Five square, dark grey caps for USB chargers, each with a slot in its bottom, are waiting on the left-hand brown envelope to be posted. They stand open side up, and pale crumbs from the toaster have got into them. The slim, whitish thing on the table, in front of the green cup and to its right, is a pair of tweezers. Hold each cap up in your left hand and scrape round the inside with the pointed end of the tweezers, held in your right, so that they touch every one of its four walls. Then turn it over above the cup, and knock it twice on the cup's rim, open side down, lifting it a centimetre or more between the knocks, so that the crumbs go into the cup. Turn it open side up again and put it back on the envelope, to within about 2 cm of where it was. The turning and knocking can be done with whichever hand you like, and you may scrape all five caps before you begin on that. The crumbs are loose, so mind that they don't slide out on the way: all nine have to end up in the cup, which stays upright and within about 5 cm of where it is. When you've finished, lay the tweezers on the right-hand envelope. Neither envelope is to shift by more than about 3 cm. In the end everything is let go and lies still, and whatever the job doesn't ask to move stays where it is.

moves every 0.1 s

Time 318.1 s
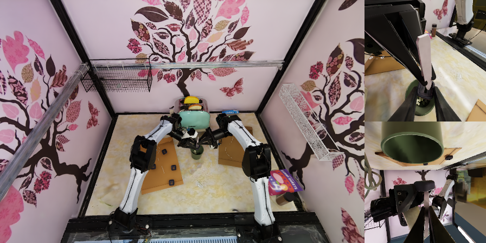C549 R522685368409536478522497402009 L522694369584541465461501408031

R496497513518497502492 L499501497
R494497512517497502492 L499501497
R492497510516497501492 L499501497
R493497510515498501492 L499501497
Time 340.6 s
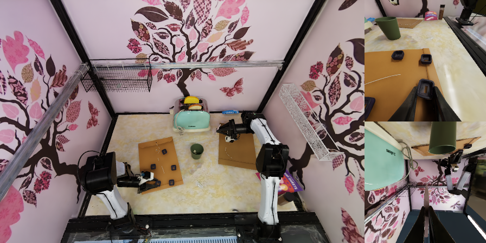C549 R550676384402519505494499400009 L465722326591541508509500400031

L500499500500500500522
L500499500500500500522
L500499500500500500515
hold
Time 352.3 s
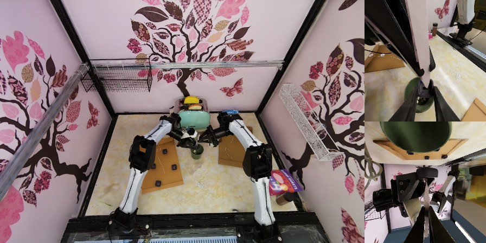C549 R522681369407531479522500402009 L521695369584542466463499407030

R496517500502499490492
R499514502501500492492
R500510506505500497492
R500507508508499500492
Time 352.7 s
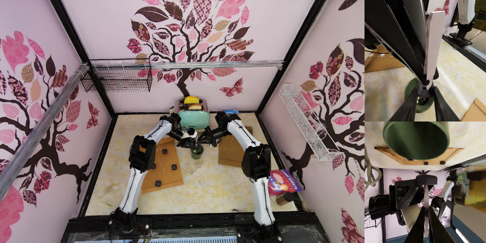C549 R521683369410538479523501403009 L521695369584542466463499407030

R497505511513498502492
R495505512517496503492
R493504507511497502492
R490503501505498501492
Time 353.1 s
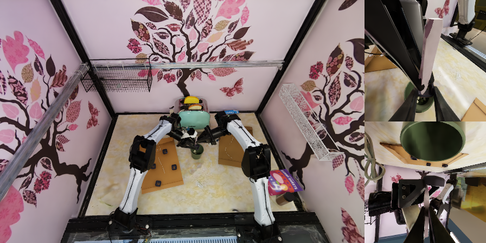C549 R520684370410539480525510404009 L520695369584542466463499407030

R491502497496499500492
R491502493490501499492
R494501491485502498492
R498502490482504497492
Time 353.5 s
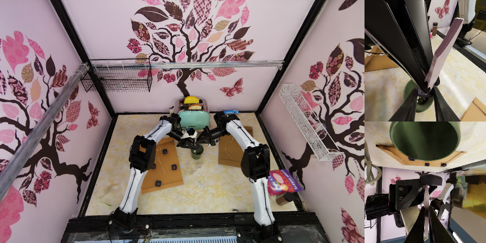C549 R519684368411540478525504403009 L520695369584543466463498407030

R500502492484503498492
R505502496486504498492
R507503497487504498492
R510503497486505497492 L499498501
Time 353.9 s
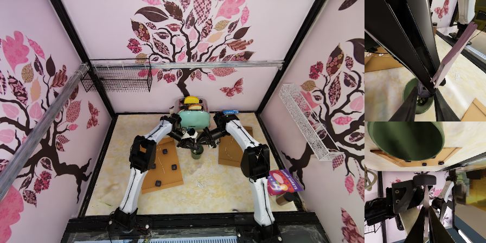C549 R519684367411540477523495403009 L521695369583543465462498407030

R509503497487504498492 L499498502
R508503498488504498492 L498498502
R508503498490504498492 L499498502
R507503499491503499492 L499499502
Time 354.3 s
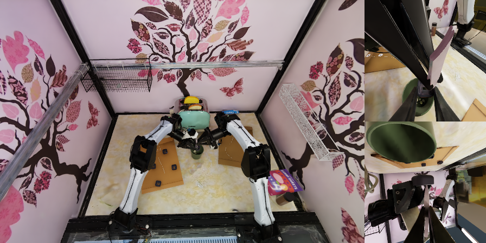C549 R521684367411540477521491403009 L521695368583543465462498408030

R505503499492502499492 L499499502
R504503498493502499492 L499499501
R503503499494502499492 L498499501
R503504499494502499492 L498499501
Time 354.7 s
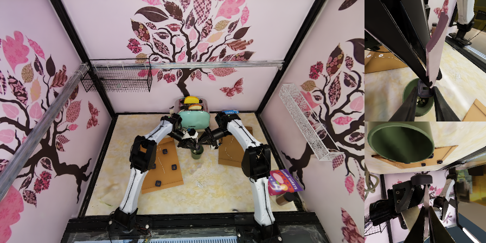C549 R521683367411540477520489403009 L522695368583542465462499408030

R504505499494502499492
R503504499494502500492
R502504498495501500492
R501504498496501500492
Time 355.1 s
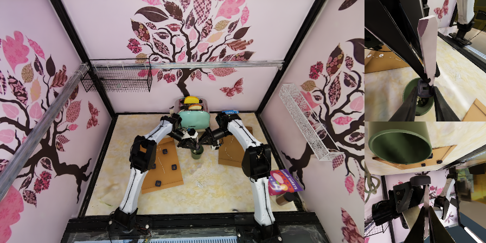C549 R522684367411540477519486403009 L521695369584542465462499408030

R500503498
R499503499
hold
hold
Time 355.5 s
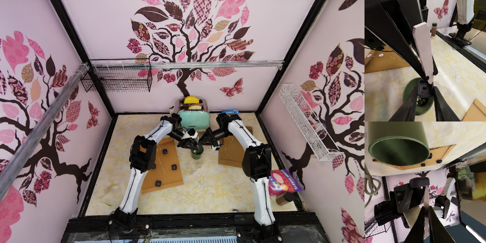C549 R523684367411539477518484403009 L521695369584542465462499408030

hold
R502502501
R504502502501500499492
R506502506505500500492
R508502509509499501492
R505502512515497502492
R502501515520496504492
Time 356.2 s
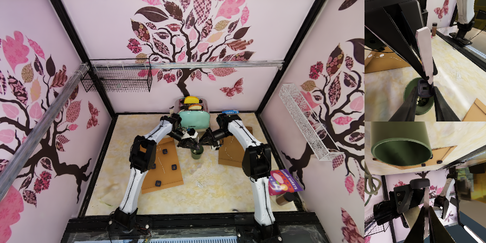C549 R523685367410538477520487403009 L521695369584542466462500407030

R498500516524495504492
R495497516526495504492 L500500498
R495496515524496504492 L501500497
R494496512519496503492 L502500496
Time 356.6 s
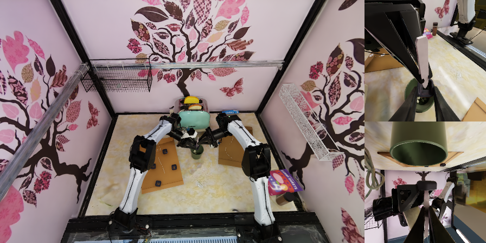C549 R522686369410538479522499403009 L521695370584543466463500407030

R493495508516497502492 L502499497
R491494506514497501492 L502499496
R489494505513496501492 L501499497
R490493504512497501492 L501498498
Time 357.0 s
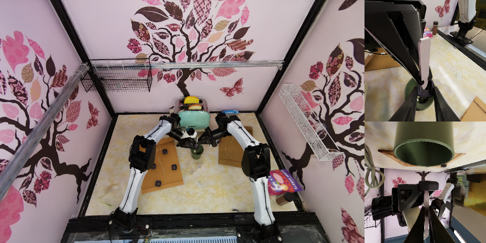C549 R521686370410538479524503403009 L520695370584543466463499407030

R492493505511497501492 L502498498
R492493505511497501492 L503498498
R492493505511497501492 L503498498
R493493505511497501492 L503498499
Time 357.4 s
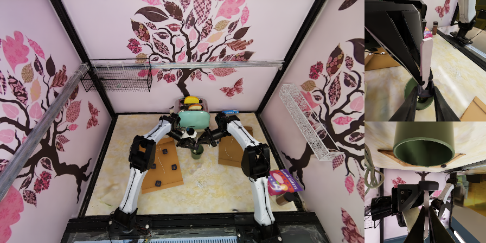C549 R521686370410539479524504403009 L520695370583543466463499407030

R493493505511497501492 L503498499
R493493505511498502492 L502498499
R494493505509498503492 L502498499
R495493505508499503492 L503498498
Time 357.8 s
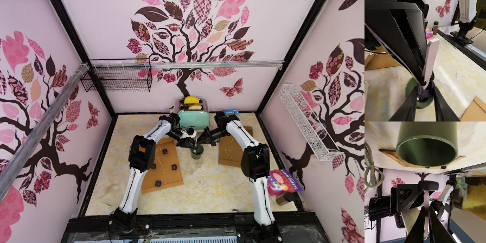C549 R520686370411541479525507403009 L519695370584543467464499407030

R496493504507499503492 L503498497
R496493504506499503492 L504498497
R496494503505499503492 L504498496
R497494502504499503492 L504498495
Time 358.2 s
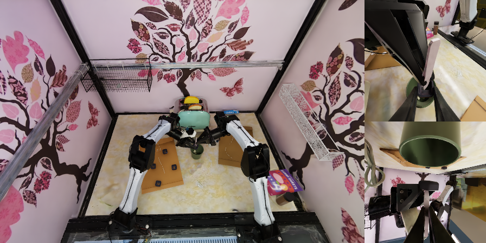C549 R520686370411541480525508404009 L519695371584543467464500407030

R497494502504499503492 L504498495
R497494502504499503492 L503498495
R497494502504499503492 L503498495
R497494502504499502492 L503498495
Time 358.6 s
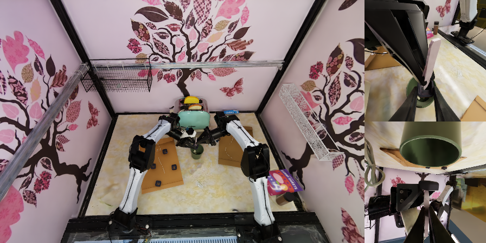C549 R520686370411541480526509404009 L519695371584543468464500407030

R497494502504499502492 L504499495
R497494502504499502492 L503498495
R497494502503500502492 L503498495
R497494502503500502492 L503498495
R501490500496502504492 L503499495
R506486498488504505492 L504498495
R509485498486505505492 L504498495
R512485498485506505492 L503499495
R516488499485507503492 L502500497
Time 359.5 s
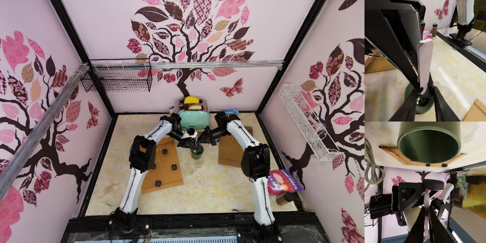C549 R521685370410538480524506403009 L521694369584541465462500407030

R522495499484508499492 L497502501
R518496503491506500492 L495502503
R514497504498503501492 L494503504
R507497504502501502492 L494503504
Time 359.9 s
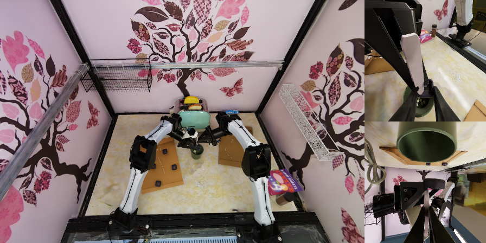C549 R522684370409537480523505403009 L522694369584541465462500408030

R503497504505500502492 L495503504
R501498505506500502492 L495503503
R504498505505500501492 L496503502
R503498503 L498503500
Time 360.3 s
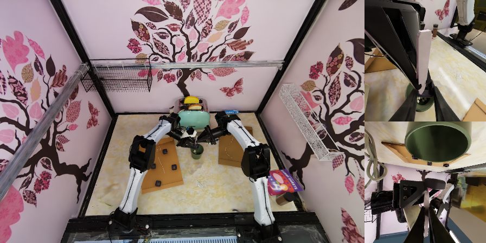C549 R520684371409537481525512404009 L520694370585541466463500407030

R503499501 L500503498
R500499500500500499492 L501503498
R498499499 L501502497
R499498499 L502501497
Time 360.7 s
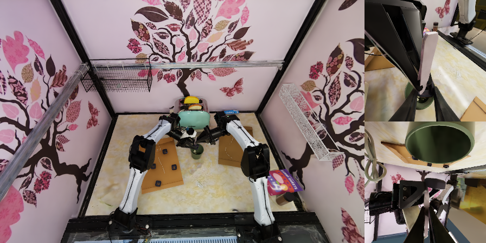C549 R519685371409538481526513404009 L520695370584543467463499407030

R500497500 L503500498
R501496500 L503499499
R501496500 L503499498
R501496500 L503499499
R502496500 L503499499
R502496500 L503499499
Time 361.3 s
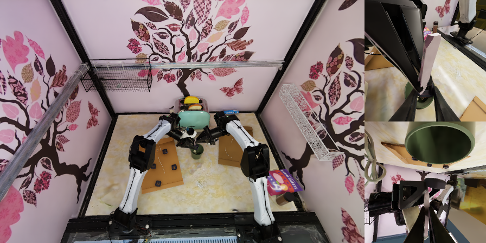C549 R519685371410538481526513404009 L519695370584544467463499407030

R501496500 L503499499
R502496500 L503499499
R502496500 L503499499
R502496499 L502499499
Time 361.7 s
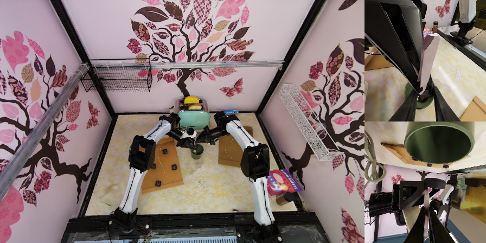C549 R519685371410538481526512404009 L519695370584544467463499407030

R501496499 L502499499
R501497499 L502499499
R501496500 L502498500
R501496500 L501498500
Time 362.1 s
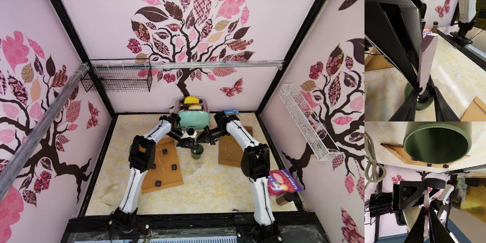C549 R519685371410538481525511404009 L520695370584543466463499407030

R500497500
R500497500
R500497500
R500497500
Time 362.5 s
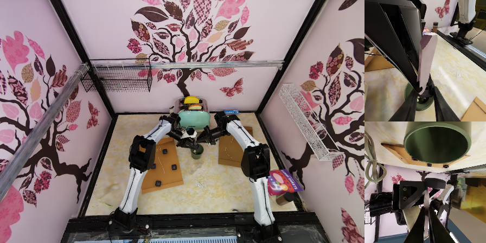C549 R520685371410538481525511404009 L520695370584543466463499407030

R499498500
R499498500
R499498500
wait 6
R497498498499499501492
R495498495497499501492
R494498492492500500492
R493498489488501499492
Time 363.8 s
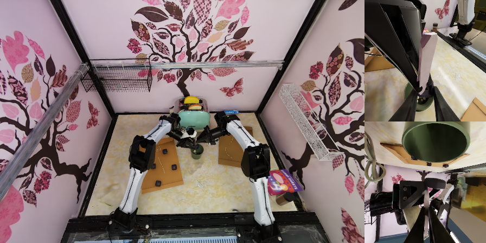C549 R520684371409538481525510404009 L520695369584542466463498407030

R494499486483502497492
R496500484480502496492 L500502502
R498500484482502496492 L500501503
R501500486484501497492 L500502504
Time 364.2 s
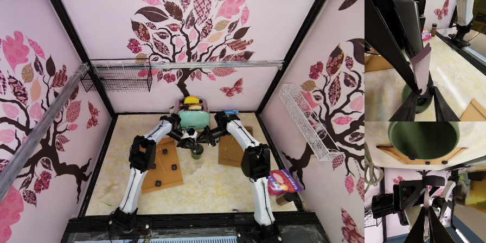C549 R520683370409537480522501402009 L520694368584542465462497407030

R503498491489501500492 L499502505
R505496496493501503492 L498502506503500500490
R506496499495501505492 L498502505
R505493499496501507492 L497503505
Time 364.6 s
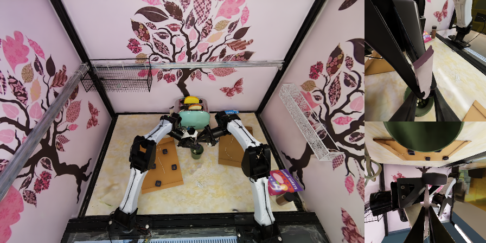C549 R519681370408532479522502403009 L522693369585540465462499408030

R507492500494502507492 L495508504501499503490
R508489501492503508492 L493511503501499505490
R522491507490506507492 L492513503500499506490
R533492514490509507492 L492514502500499507490
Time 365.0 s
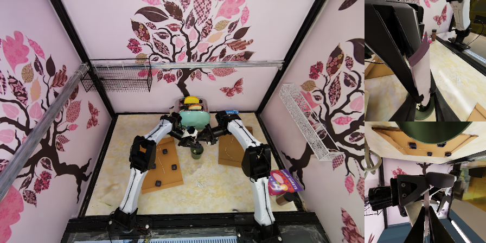C549 R520677371405524481521507403009 L522691369585538465462502408030

R534494514490510505492 L492514502500499507490
R539503515490510500492 L494510501497495504490
R540512512489510496492 L496505500495492501490
R543517513488511494492 L498499502494486499490
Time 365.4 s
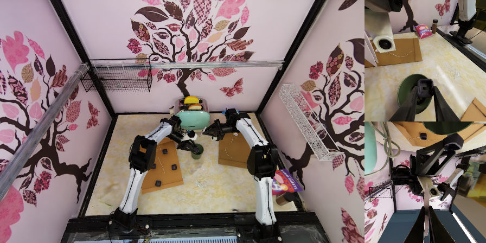C549 R530671377402514490511510401009 L520701367583544466465493407030

R543520513487511493492 L502483508498482496490
R536521509487509492492 L505472513502485494490
R532522505487508492492 L507469516504487493490
R527522503486507492492 L507475516503489493490
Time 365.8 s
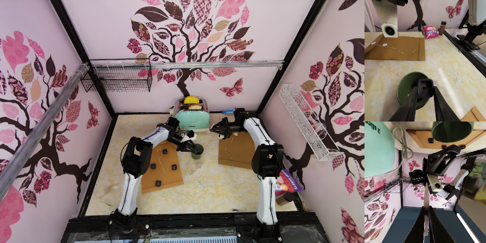C549 R540671382401513499503510401009 L519699367587544477479490403030

R526522502486507492492 L505483509500490495490
R524522501486506492492 L504483508500492495490
R524522501486506493492 L505480508502494495490
R523522500486506493492 L504477507503495495490
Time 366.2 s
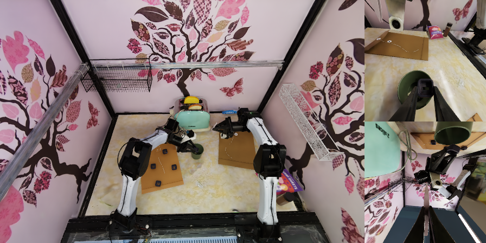C549 R544671384401513502499511401009 L520700368588544482487487402030

R520522499486505493492 L504477506503495495490
R518522498486505493492 L503478504503496495490
R518522498486505493492 L503479504503496495490
R516522497486504493492 L503480504501490495490
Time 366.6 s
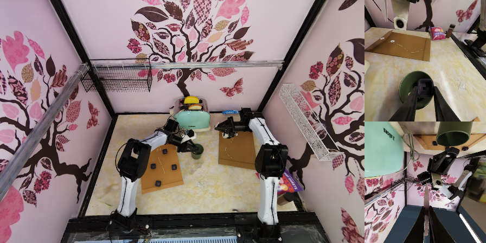C549 R547670385401513505497511401009 L520700369589544486492486401030

R514522497486504493492 L503480505499484495490
R512522496485503493492 L504478506498479494490
R510522495485503493492 L507473512499477493490
R510522495485503493492 L507472515499475493490
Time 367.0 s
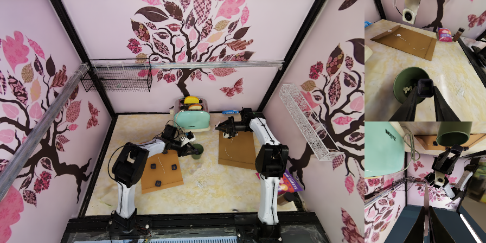C549 R548670385401513505496511401009 L520702366589545500511478403030

R510523496485503493492 L507471517500475493490
R510522496486503493492 L505472516500477493490
R507520496488502494492 L505472516501480493490
R503517496491501495492 L504473515503486493490
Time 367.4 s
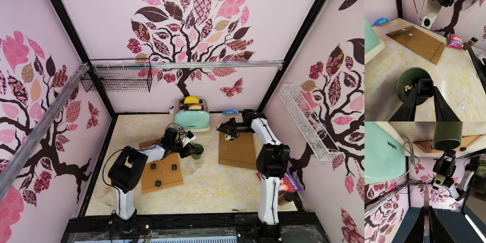C549 R550673384402517506494502400009 L521701368588546516531473409030

R500512497494500496492 L503474512504491493490
R499508498497500498492 L502475510505495494490
R499505500 L502476507505498494490
R499503500 L502475506506499494490
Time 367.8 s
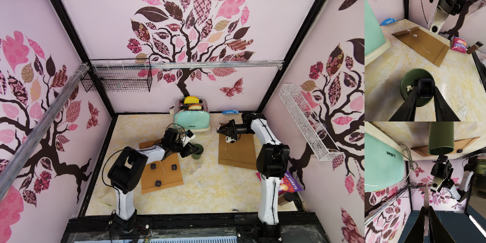C549 R550676383402520506494497400009 L521701369587545521536472411030

R499499502 L503475505506500494490
R500499502 L502478504506500495490
R500499502 L502485503504500496490
L501494501
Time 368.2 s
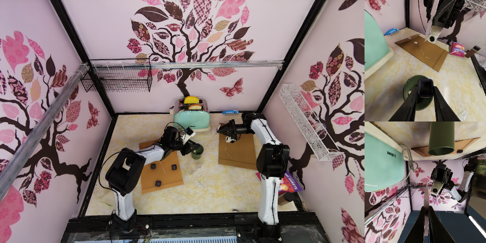C549 R551676383402520506494498400009 L521694370588540524535476410030

hold
L499503499
L499503498
L500503498
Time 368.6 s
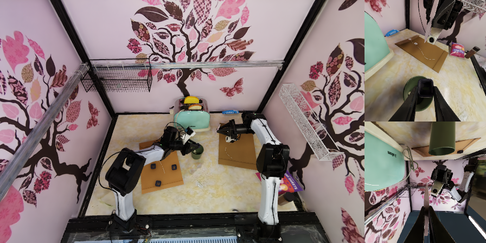C549 R551676384402520506494498400009 L521694370589539524535476410030

L500503498
L500502499
L500502500
L500502500
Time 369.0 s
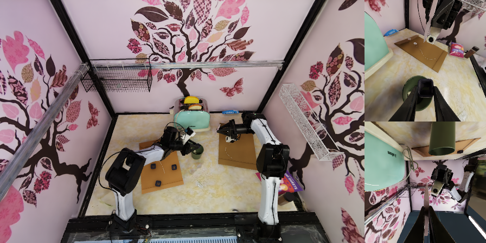C549 R551676384402520506494498400009 L522694370589539523534475409030

L500502500
L500502500
L500502500478491495490
L500502500457482490490
L500502500440474485490
L500502500431470483490
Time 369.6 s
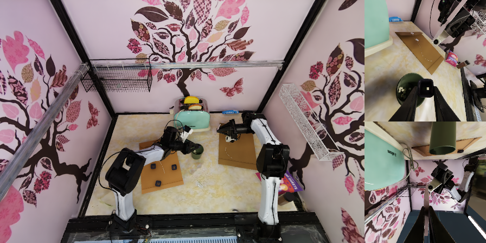C549 R550676384402520506494499400009 L522694370589539523543442431030

L500502501426468481490
L500502501424467481490
L500502501423467481490
L500502501423466480490
